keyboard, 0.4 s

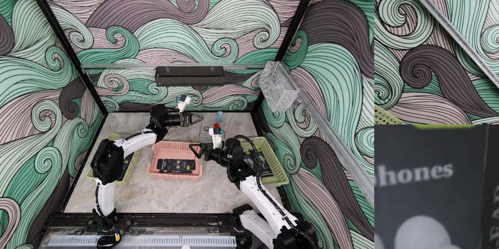R 41 629 407, -80 21 57, 53 69 49, 93. L 60 544 501, 99 -13 -5, -13 -74 -66, 58. Camera 883, 0 76 65, 100 1 0

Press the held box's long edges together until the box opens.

R> a8 r1 i2 q6 j6 L> r1 x7
